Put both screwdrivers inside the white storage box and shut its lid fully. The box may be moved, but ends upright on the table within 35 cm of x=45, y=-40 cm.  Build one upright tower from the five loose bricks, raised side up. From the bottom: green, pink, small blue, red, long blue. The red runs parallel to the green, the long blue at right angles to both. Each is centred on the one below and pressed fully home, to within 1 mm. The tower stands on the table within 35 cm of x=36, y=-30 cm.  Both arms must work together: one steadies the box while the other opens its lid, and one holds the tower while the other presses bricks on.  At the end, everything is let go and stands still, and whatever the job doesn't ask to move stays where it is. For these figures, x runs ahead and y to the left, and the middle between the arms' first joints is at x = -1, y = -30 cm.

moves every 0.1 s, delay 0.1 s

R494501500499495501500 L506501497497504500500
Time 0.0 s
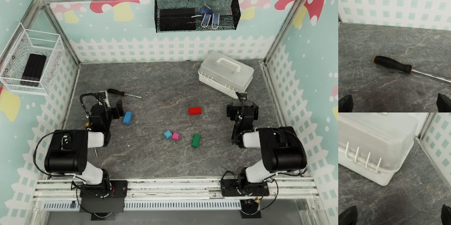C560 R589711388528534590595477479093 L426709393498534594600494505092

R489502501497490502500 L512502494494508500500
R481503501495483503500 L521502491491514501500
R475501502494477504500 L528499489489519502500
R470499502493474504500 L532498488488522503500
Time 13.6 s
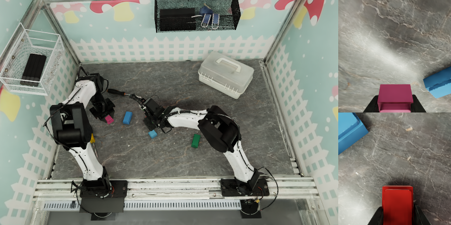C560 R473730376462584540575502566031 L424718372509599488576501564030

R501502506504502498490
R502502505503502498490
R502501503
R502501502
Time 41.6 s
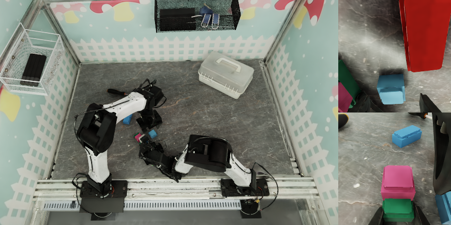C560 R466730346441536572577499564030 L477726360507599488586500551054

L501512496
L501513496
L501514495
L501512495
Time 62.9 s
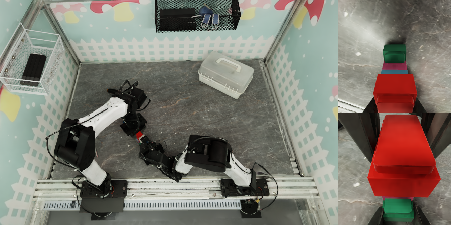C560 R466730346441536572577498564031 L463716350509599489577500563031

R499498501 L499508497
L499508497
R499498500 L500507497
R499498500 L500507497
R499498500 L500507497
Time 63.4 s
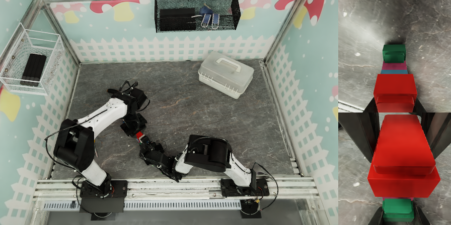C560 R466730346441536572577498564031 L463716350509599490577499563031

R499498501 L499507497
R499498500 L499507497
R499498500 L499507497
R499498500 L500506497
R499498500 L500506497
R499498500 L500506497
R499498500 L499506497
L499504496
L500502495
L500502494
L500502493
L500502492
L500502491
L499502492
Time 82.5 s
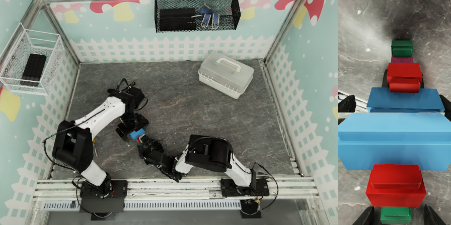C560 R468727345441535573577499563054 L461710350509599489577501563086

R535483502499502498500 L489476528505510504500
R539489513498503497500 L483486533505513507500
R541495520498504496500 L486493529506515507495
R539498521497502495500 L491496523507516507495
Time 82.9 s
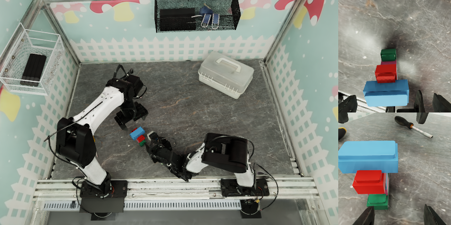C560 R480719348444534575580500560054 L459703360504600494583500556081

R536498519497501495500 L494497519508517506500
R525502512497499495500 L497497516507513504500
R525502511497499495500 L500498517509513504495
R527503512497499494500 L503499518511514503495
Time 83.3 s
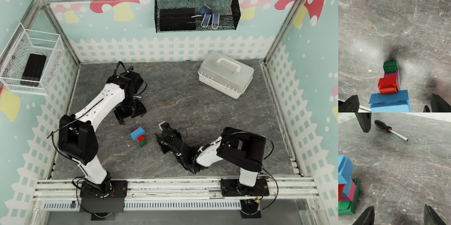C560 R490715355448535578583502555054 L457703364498600498589502546076

R534501516496500494500 L504499521512515503500
R526502512497500495500 L504500518510513502500
R525502510496500494500 L504500516511513502495
R527505511495501493500 L505501516512514502495
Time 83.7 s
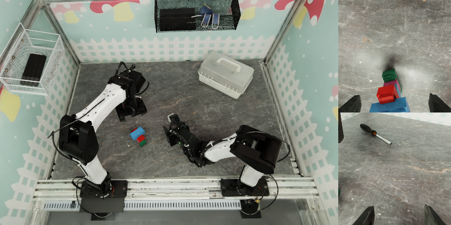C560 R499711362452537580586502551054 L458703367496600506594502535072

R534504514494503492500 L506502516513516502500
R527506511495503493500 L505499514512513501500
R526508510493503493500 L506495516513513500495
R528508512492504492500 L506493516514514500495
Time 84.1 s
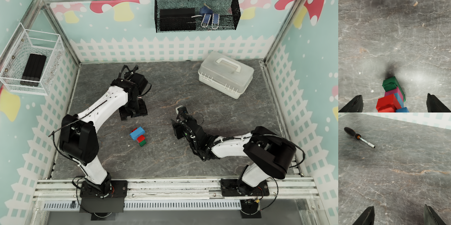C560 R509708368459540582590501544054 L459705369494599512597503524068

R533503517491507493500 L507494517515515500500
R524499514494505495500 L506494514514512499500
R521497513493506496500 L507494515514513499495
R524499514492507495500 L508493517515514498495
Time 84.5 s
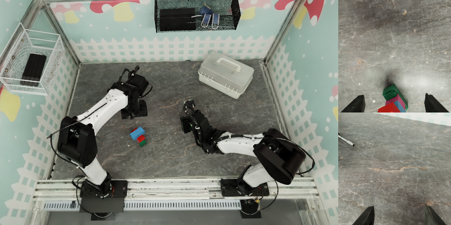C560 R519706374469546583594500535054 L459706371495598519599503513063

R530496519491510496500 L510493518516516498500
R524497515492508497500 L509492516515513498500
R523499514491508497500 L510492517515513498495
R526500514490508497500 L511491518516514497495
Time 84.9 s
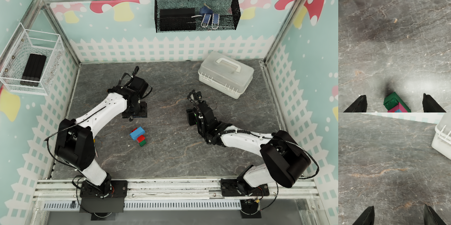C560 R528703380480552583597499524054 L461707373497596527600502501059

R532497519490510498500 L511492518517515497500
R524498514492508499500 L510491516515513497500
R522499513491508499505 L512490517516513496500
R524499514490508499505 L513489518517514495500
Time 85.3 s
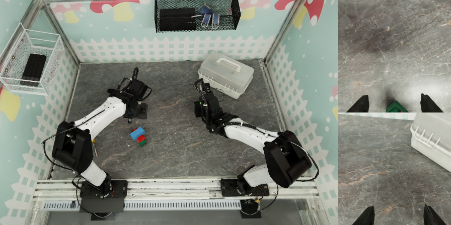C560 R538700387490557582599499512056 L462709375501594534599503489057

R529497520489511499500 L514490518517516494500
R523502516491509499500 L514488517515514494500
R522508513489508499500 L516487518516514493491
R525511513487509499500 L516488518517515493491
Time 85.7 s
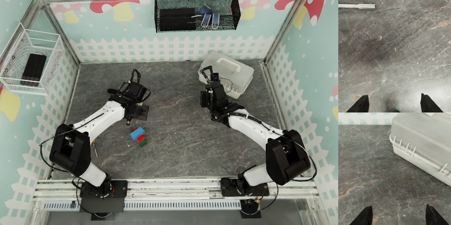C560 R547694393500560580600500500059 L464710377507591541597502477053

R531505520487511499500 L515489517517516492495
R523505516490508500500 L513486517515513492500
R522506514489508500500 L513484519516513492495
R524509514487509501500 L515484519517515491495
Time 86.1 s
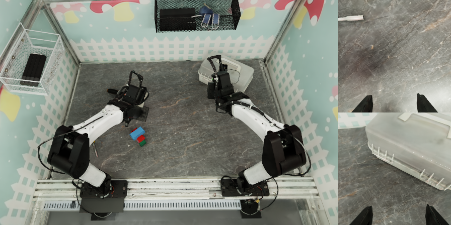C560 R557691399510565576599500488059 L466711379515588546594502467046

R529506520487511501500 L515486518518516491500
R523507514489509501500 L514485517516514491500
R522509512489509502500 L515482518517514491495
R524509514488509502500 L516481519518515490495
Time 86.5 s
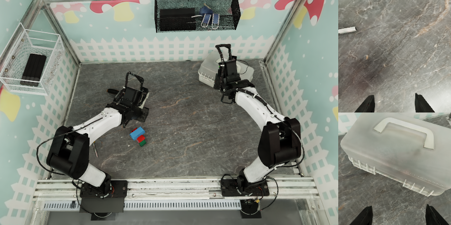C560 R567687406517569570597500476059 L467713380524584549590500456042

R529506520487511503500 L516482518518516489500
R524509515489509502500 L514482516516514490500
R521513515489507502500 L515481517517515490500
R520517517488506502500 L517482517518517489500
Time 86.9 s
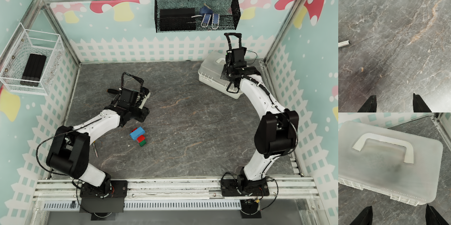C560 R576684413524573564593500464059 L469713383534578552585499447039

R522516526489506503500 L517485516517518489500
R523519530490505502500 L517487516517519488491
R520523531491503502500 L519489516517520488491
R513525529492500502500 L518489515517519488495
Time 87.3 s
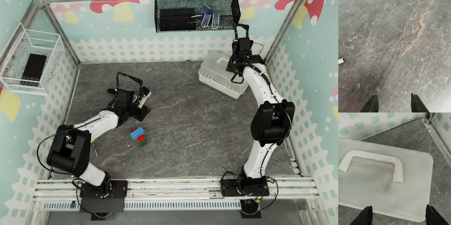C560 R585683424528576559590500457059 L471713385547571552576497436031

R511530530493499501500 L519488514517521487495
R510531529493498501500 L519486514518522486495
R508530526493497501500 L517485513517520487500
R505535517494497501500 L517485511517521486495
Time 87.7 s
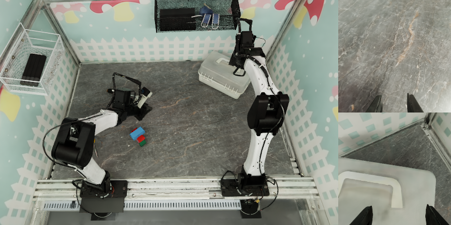C560 R589686434528577558590501455059 L474716388561563548566494425027

R501537508494497500500 L518483510517521486500
R498538505494497500500 L517483510517520486500
R497534505495497500500 L514479509515515489500
R497534505495497500500 L513475511516514489500
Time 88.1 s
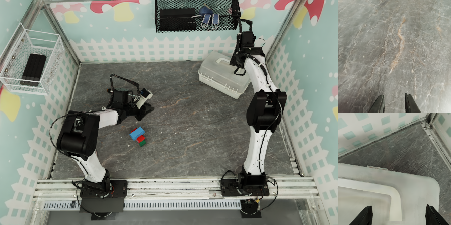C560 R590690435528578557590500456059 L477719389573555541554491416022

R497535504495497500500 L513474513516514488500
R497536503495497500500 L512477513516514488500
R497536503495497500500 L510481511514514489500
R497533503496497501500 L509480508514513490500
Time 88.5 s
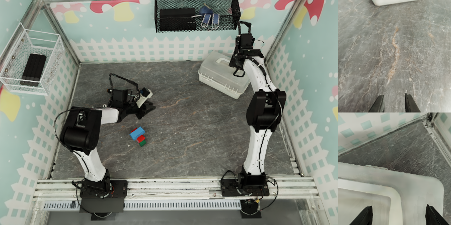C560 R590694435528578556590500456059 L479718391580547537546491412022

R497527504496497501500 L510479509514514489493
R497524504496497501500 L510480509514515488493
R497522503496497500500 L508482508513512490500
R498522503496498500500 L506482505512509493500
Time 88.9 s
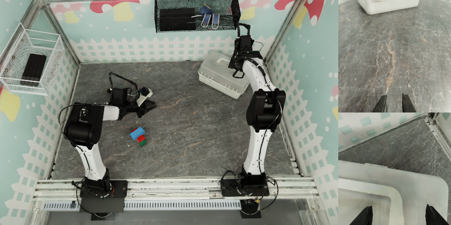C560 R590695435527578556590500456059 L481718393586540531537490408016

R498522503496498500500 L504481503512507494500
R498521502496498500500 L504481504511506495500
R498516501497498500500 L503482504511505496500
R499508500 L502483505511504496500
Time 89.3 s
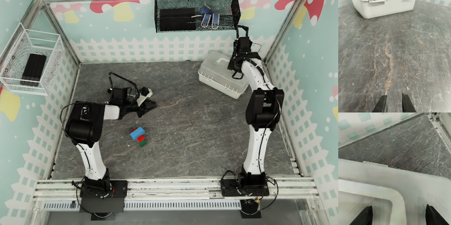C560 R590700436526580554591499458059 L482716392588538529534491406016

R499502499 L502486504509503497500
R500502499 L501489504507502498500
R500502498 L501493502504501499500
R500502497 L500496502
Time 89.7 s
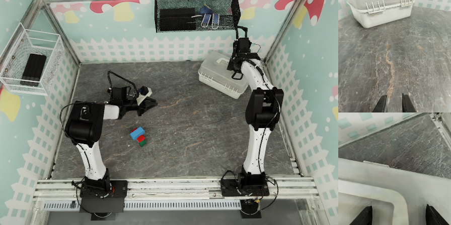C560 R590700436526579555591499458059 L482713393590533529531497405016

R500502497
R500502497
R500502497
R500502497
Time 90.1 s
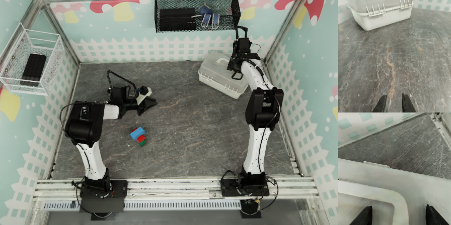C560 R590700437526579555591499458059 L482713394590533529531498405016

R500502497
R500502497
R500504497
R500506497
R500506497499500500460
R500506497498500500460
R501506495497501500460
R499506496497500500479
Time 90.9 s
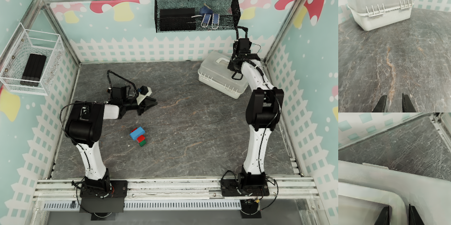C560 R590700437527578556591499458018 L482713394590533529531498405016

R498506496497500500483
R498506496497500500483
R499506496497500500483
R495500494497499501490
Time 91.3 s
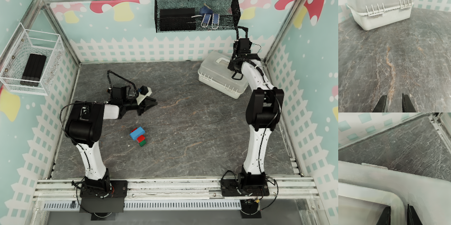C560 R590700437527578556591499458018 L482713394590533529531498405016

R490495492497497501490
R480493486498494500490
R469492480498491500490
R460491476498486500490
R454490477498482500490
R453491480499479501490
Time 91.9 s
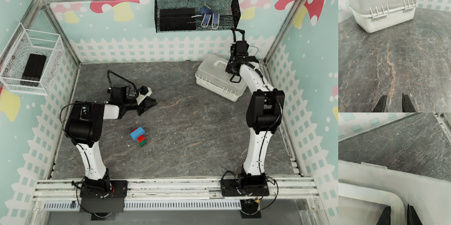C560 R584700431524579556593498463018 L482713394590533529532498405016

R453491482500476501490
R453491483501473502490
R452492484501471502490
R451492485501470503490
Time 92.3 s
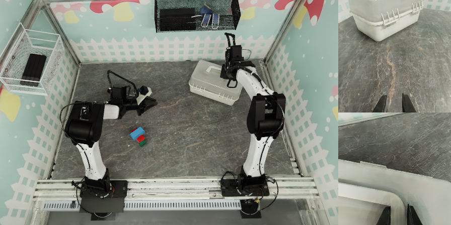C560 R575700424515580558598496481018 L482713394590533529532498405016

R449493485501469504490
R447494484501467504490
R446494483501467504490
R445495482501466505490
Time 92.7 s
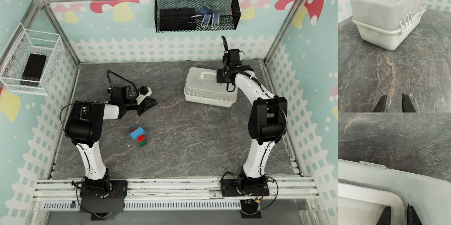C560 R566700420502581559600495504018 L482713394590533529532498405016

R446495481501467505490
R456495485500473505490
R458495485500475505490
R461496485500477505490
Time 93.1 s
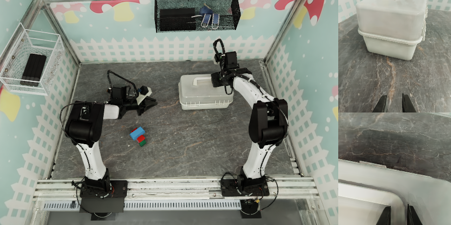C560 R558700417489581558597495525018 L482713394590533529532498405016

R461496484500478505490
R465496486500481505490
R467496486499483505490
R470496487499484505490
